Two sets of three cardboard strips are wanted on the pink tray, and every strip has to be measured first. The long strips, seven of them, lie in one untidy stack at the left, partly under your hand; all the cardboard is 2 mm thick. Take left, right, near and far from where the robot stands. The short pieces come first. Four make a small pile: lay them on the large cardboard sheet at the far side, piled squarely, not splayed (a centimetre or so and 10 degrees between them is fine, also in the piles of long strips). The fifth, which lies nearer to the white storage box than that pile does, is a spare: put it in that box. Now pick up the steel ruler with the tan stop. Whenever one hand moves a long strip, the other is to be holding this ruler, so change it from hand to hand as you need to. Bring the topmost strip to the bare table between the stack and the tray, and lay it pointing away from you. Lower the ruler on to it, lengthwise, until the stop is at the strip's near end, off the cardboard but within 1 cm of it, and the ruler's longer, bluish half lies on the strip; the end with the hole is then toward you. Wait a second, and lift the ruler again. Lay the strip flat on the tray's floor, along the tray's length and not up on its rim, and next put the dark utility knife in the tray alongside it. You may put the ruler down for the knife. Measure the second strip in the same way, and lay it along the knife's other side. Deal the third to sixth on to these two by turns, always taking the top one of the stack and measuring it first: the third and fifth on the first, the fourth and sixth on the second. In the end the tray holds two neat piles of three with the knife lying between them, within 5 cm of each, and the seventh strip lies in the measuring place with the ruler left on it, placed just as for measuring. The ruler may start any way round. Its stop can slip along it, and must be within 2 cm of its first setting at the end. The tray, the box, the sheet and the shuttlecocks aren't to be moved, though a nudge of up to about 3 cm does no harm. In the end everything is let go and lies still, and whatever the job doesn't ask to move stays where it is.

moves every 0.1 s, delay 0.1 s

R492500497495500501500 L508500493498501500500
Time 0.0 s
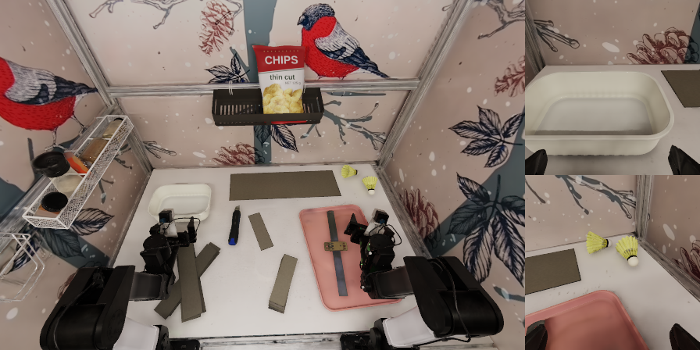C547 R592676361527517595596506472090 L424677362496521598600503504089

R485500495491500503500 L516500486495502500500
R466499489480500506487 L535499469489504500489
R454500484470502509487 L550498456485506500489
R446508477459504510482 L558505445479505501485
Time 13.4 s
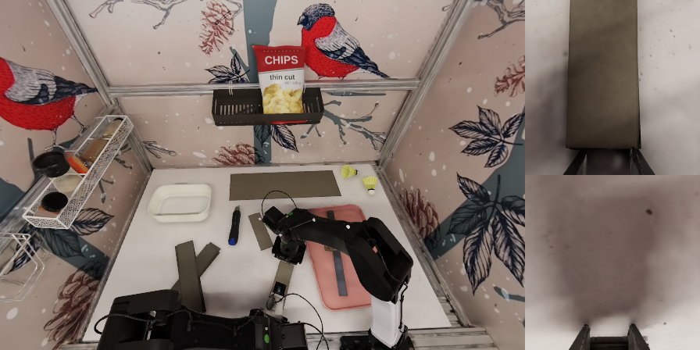C547 R520703333500600499593500464026 L507703290516588544594501465030

R503499482496499500500 L499503496
R503499482495499500500 L499503496
R504499482495499500500 L499503496
R503499482495499500500 L499503496
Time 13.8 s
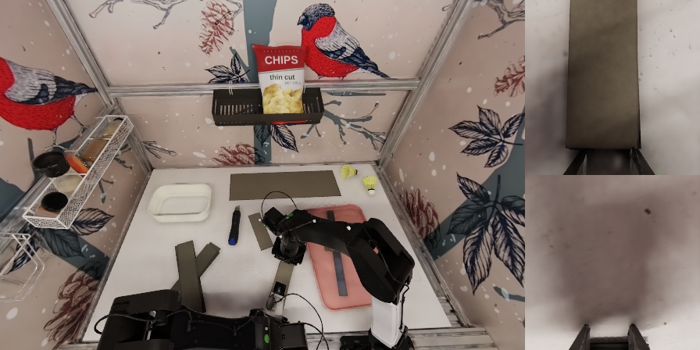C547 R520703333500600501593501463026 L507703290516588544594501465030

R503499482495499500500 L499503496
R504499482495499500500 L499503496
R503499482495499500500 L499503497
R503499487495499500500 L499503497
R502499493495499500500 L499503496
R501498498495499500500 L499503496
R501498503495499500500 L499503496
R502491505495499500500 L499503496
R506484506496499500500 L499503496
R511479506498501499500 L499495495499500500511
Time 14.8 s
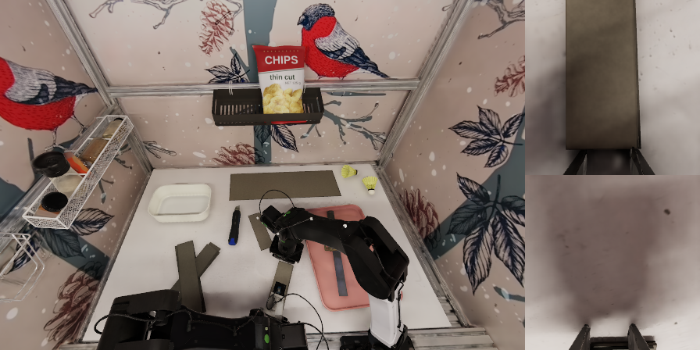C547 R518702334499600498593500464026 L507703290516588544594501465030

R515475507499503498500 L498488493499500500511
R524474506502514496505 L501481501502500499522
R531472506506525495505 L505474508505500497517
R539469506509535494508 L512472522510501494523
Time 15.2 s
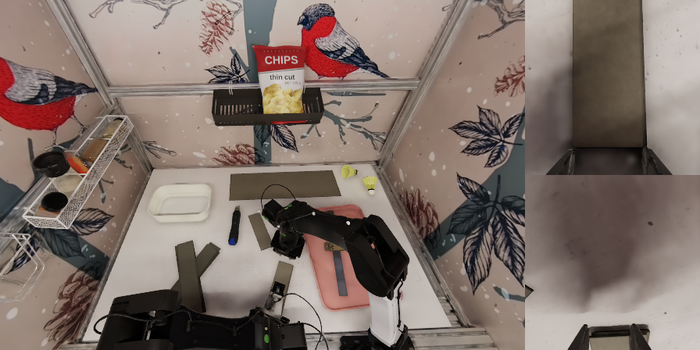C547 R520699336499600496591499458029 L505702290514588545594503465052

R544466507512541492506 L519471534515501491514
R549470508512544491509 L522472543519501489520
R553477509511546489506 L524475546521501488514
R559484510509547487510 L519487534517501490507
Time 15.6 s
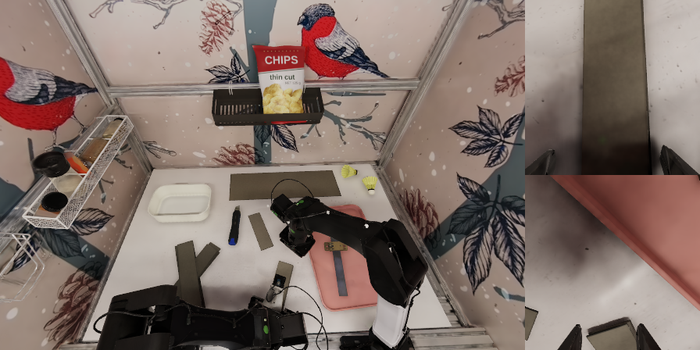C547 R529692338504600504570500428040 L507700298516584552594503466079

R562488511508547486507 L515497522512501493500
R562490511508544486509 L513500512508501495500
R561493510507542485506 L511498508506501495500
R554494507505535486507 L509496507505500495500
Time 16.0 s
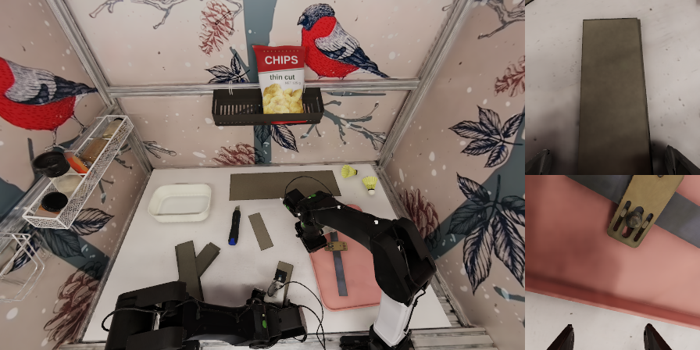C547 R543691344517598506532500405051 L510702303520578559594502465083

R548496505504530487500 L506499506505500497500
R537496502503522489500 L504501505504500498500
R529495502502516491500 L502503504503500499500
R521492500501509493500 L500503502
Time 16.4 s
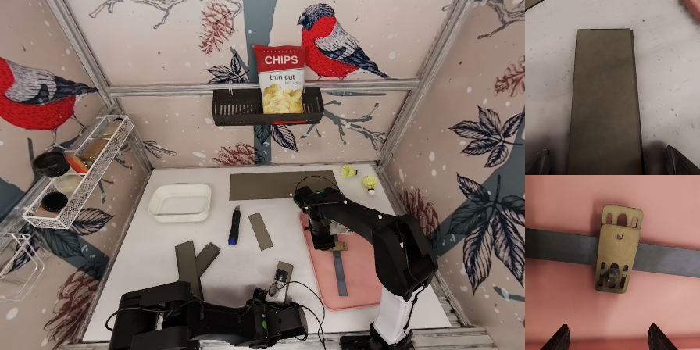C547 R553692346526597503504502400056 L511702305523575562594500465083

R517492499501505494500 L500503500
R515492498500503495500 L500503499
R515492498500502495500 L499503498
R515492498500502495500 L499503498
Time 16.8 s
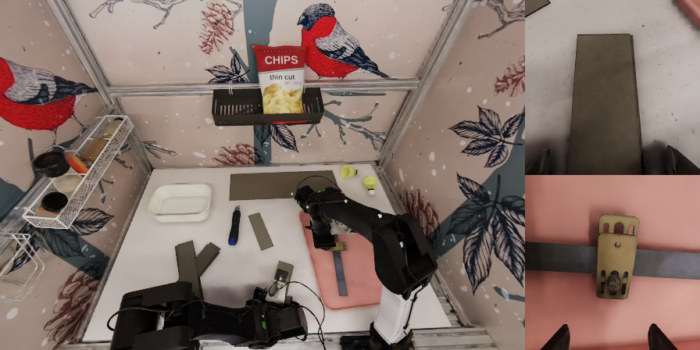C547 R555692346527596503499503400056 L512702305523574563594500465083

R515492498500502495500 L499503498
R512493498500502496500 L499503498
R507494499 L499503498
R503494499 L499503498
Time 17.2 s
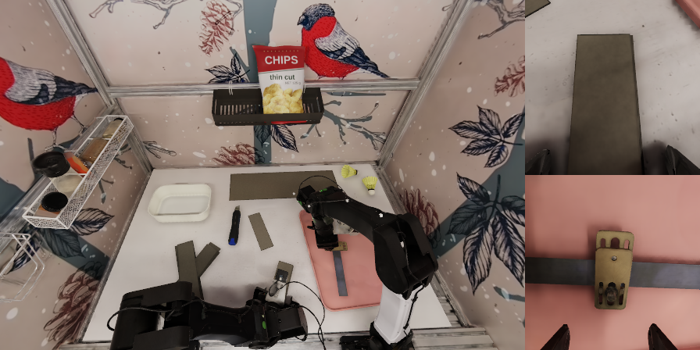C547 R558691346531595501498502400056 L512702305523574563594500465083

R501495500 L499503498
R500496501 L499503498
R499497501 L499503498
R499497501 L499503498
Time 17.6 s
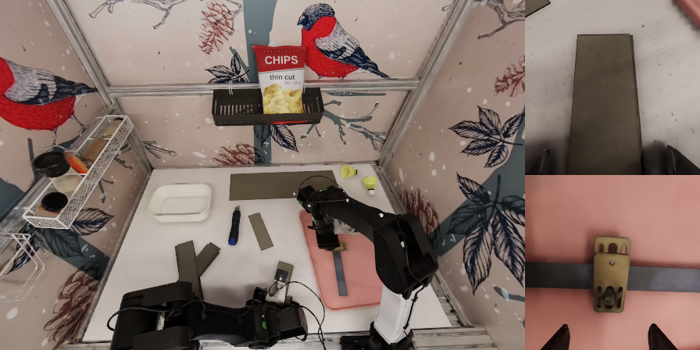C547 R558690346532595501498502400056 L512702305523574563594500465083

R499498501 L499503498
L499503498
L499503498
L499503498
